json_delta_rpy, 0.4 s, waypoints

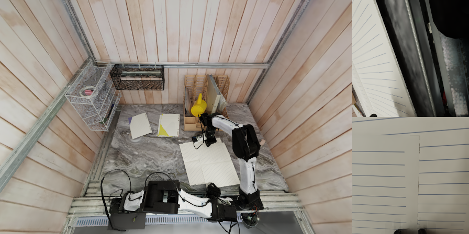R 347 -166 21, -16 -2 -99, 98 13 -16, 16. L 68 -142 23, 69 -25 -68, -63 25 -74, 55. Camera -113 68 884, 63 -2 -77, -2 -100 1

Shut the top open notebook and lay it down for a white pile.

{"right": {"position": {"x": -32.0, "y": -0.2, "z": -12.7}, "rotation": {"roll": -1.0, "pitch": 3.0, "yaw": -0.6}, "grip": 0.17}, "left": {"position": {"x": 0.0, "y": -0.1, "z": -0.1}, "rotation": {"roll": -0.1, "pitch": 0.0, "yaw": 0.0}}}
